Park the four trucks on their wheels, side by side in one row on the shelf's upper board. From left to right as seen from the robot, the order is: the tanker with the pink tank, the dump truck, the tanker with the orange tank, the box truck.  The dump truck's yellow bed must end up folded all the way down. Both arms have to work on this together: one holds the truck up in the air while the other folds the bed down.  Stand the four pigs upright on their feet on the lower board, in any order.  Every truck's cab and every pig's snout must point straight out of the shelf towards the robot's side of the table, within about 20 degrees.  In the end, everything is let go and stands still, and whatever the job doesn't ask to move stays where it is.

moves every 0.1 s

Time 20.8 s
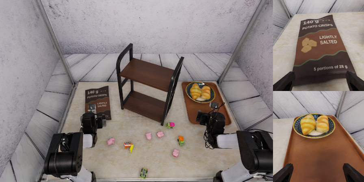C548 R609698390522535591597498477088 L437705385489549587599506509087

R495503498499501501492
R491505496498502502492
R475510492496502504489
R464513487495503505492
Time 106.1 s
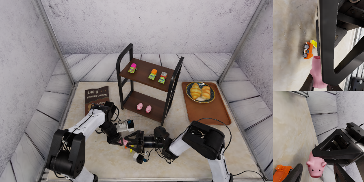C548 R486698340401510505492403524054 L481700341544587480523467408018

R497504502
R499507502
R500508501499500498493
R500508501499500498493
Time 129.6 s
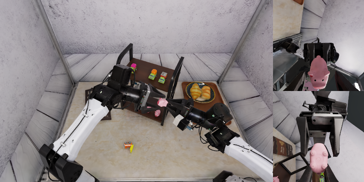C548 R530626350409482538531410532019 L525623348596529496529409531049

L503502501500500500493
L503502501500500500470
L502502501499500500474
L501501501500500500487
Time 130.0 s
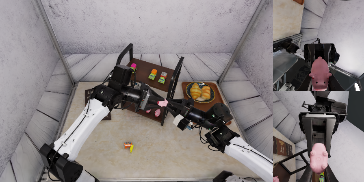C548 R530626350409482538531410532019 L526623348595529495529410531022

hold
R500500500500500500528
R500500500500500500528
R500500499500500500515 L500500500500500500506
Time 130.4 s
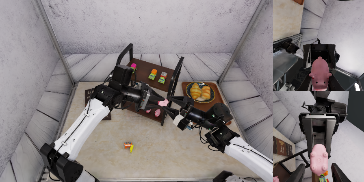C548 R530626350409482538531410532046 L526623349595529495529409531022

hold
R502500498 L499499499
R503501496500499500500 L499498500502500500500
R509503493 L499502506507499500500
R515504490499498500500 L499505511512498500500
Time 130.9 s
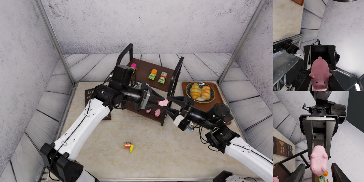C548 R531625349409482537531410531046 L526624349595530496529409529022

R520506488 L497516522521496501500
R521509488 L494524531528493502500
R516510491497499500500 L489532537535491504500
R513511494497500500500 L483533540541490504500
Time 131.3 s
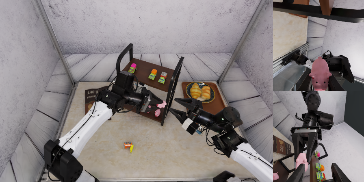C548 R537625346409480537531409529046 L526638357593535506534407514022

R507510497496500500500 L478529539543490505500
R504509498496500500500 L476525537543491506500
R501508499496499500500 L475522535543491508500
R501508499496500500500 L474521533542491509500
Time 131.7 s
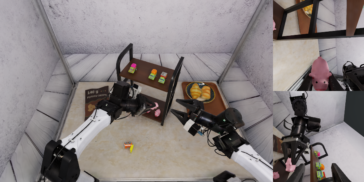C548 R538625345409481537531409529046 L520654365589539525543410488022

R501508500496500500500 L472522533542491511500
R501508500496500500500 L470521534542491512500
R501506500497500500500 L471519540542491514500
R501504500 L472518545542490516500
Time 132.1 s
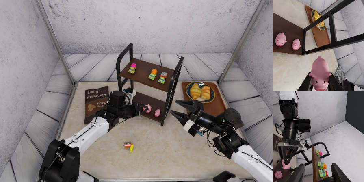C548 R538627345409482537531410531046 L512668373581540543556425466022

L474516552541490518500
L475522558538490520500
L473526559535489522500
L471525556534489523500
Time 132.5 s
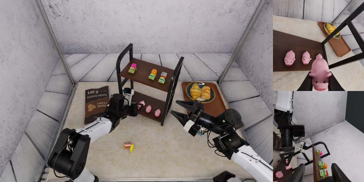C548 R538627345409482537531410532046 L506680388568539561572450452022

L469524551533489523500
L467523548532489524500
L466523543529489524500
L466523539526489523500
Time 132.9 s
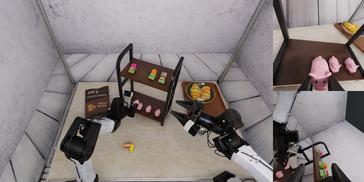C548 R538627345409482537531410532046 L498694399554538575584479450022

L472520535520491519500
L478520532516492515500
L487515529511495510500
L495508529509496506500
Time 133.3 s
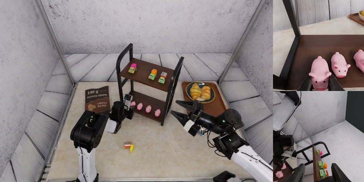C548 R538627345409482537531410532046 L494706406544539580588496453022

L498497526508497503500
L499492522507498501500
L498491515506499501500
L497492511505499501500
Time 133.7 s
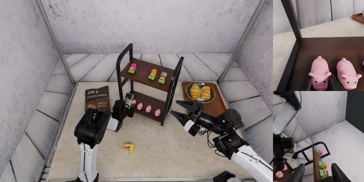C548 R538627345409482537531410532046 L494707410543537582589499454022

L497493509504499501500
L496494508504499501500
L496494508503499500500
L496494508503499500500
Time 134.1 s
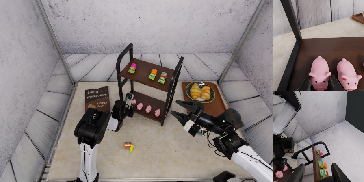C548 R538627345409482537531410532046 L494706411543537582589500454022

L496494507503499500500
L497495505
L498498503
hold
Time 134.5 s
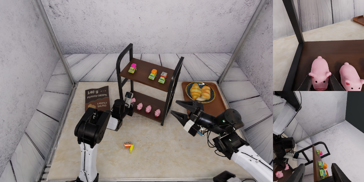C548 R538627345409482537531410532046 L494705412543535584589501454022

hold
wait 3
L499505498496500501500
L498510496493500501500
L497513496491501502500
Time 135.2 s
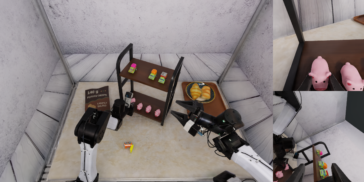C548 R538627345409482537531410532046 L493706412542536583589500454022

L496515495490501502500
L497511496492501501500
L499508496495501501500
L501506496496501500500
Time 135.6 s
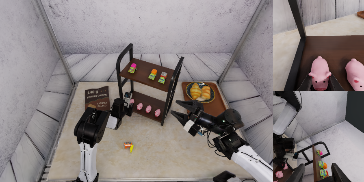C548 R538627345409482537531410532046 L491708412541540582590500456022

L502505496497502500500
L502504496497502500526
L502505496497502500526
L502505496497502500515
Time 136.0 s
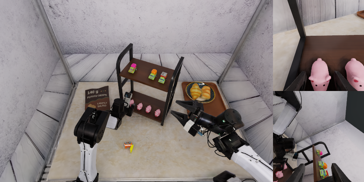C548 R538627345409482537531410532046 L492708412541541581589499455047

L502504497497501500500
L501502496
L500499495
L497495491
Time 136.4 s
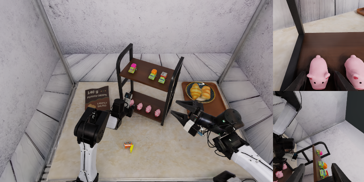C548 R538627345409482537531410532046 L492710411541543580589499455047

L495491487499500500500
L492490480497500500500
L490488475495500500500
L492494471489499499500
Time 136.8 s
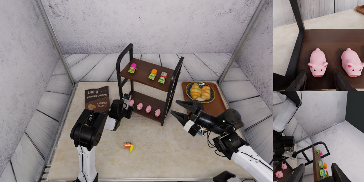C548 R538627345409482537531410532046 L490708407541547578589497455047

L494501469484499499500
L498511466477498499500
L500519463472497499500
L502520459469496500507
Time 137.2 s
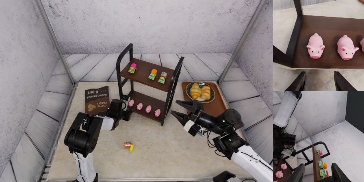C548 R538627345409482537531410532046 L488710399539561568590489458048

L504515459469495500507
L505507455469495501507
L504504452469495501500
L500501445467494503506
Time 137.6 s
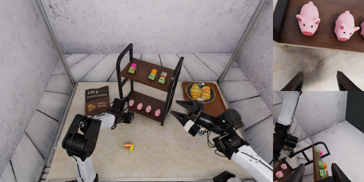C548 R538627345409482537531410532046 L489713389536579550592479466057

L497500439466493504500
L494495432464492506506
L492491428464491507500
L491488428463490509500
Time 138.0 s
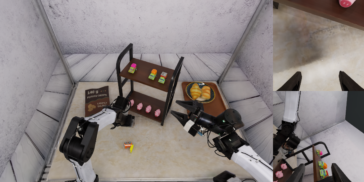C548 R538627345409482537531410532046 L488711374530592525595475480064

L491488429462489511500
L492490435463489513500
L493493440463489514500
L493499445464490516500
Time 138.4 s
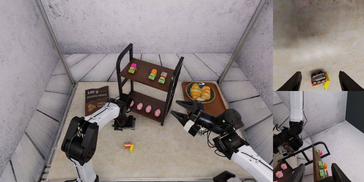C548 R538627345409482537531410532046 L489705362521598501598479495064

L493502449464490517500
L494500455469492516500
L495497462474493515500
L495496469481495512500
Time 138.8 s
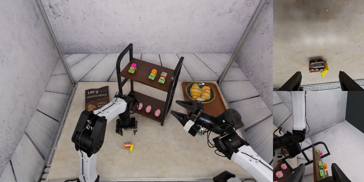C548 R538627345409482537531410532046 L489706356511597478599490505064

L496497476486497509500
L495498479490498507500
L495498482491499506500
L496499483492499505500
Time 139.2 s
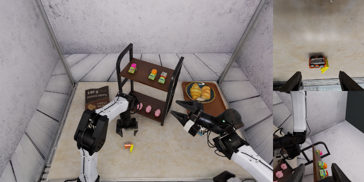C548 R538627345409482537531410532046 L489705354508596474600493507064

L496499484493499505500
L496499484493499505500
L496499484493499505500
L496500486494500504500
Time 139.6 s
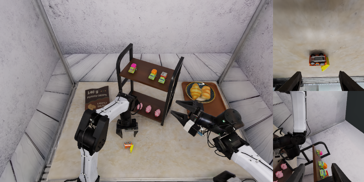C548 R538627345409482537531410532046 L489705352506595471600496507064

L497500491496500503500
L497500495
L498500498
hold
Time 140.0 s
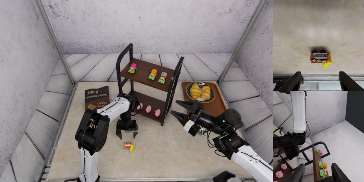C548 R538627345409482537531410532046 L489705350505595468600498508064

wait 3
L502506502502500499500
L503511503503499498500
L504522500503498498500
L504530497503498498500
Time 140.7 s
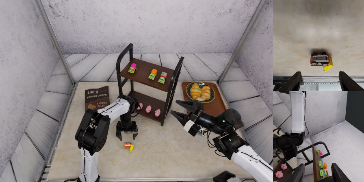C548 R538627345409482537531410532046 L488709349504594467600498508064

L504531495503499498500
L505529496503499498500
L505521498503499498500
L504515500502499498500
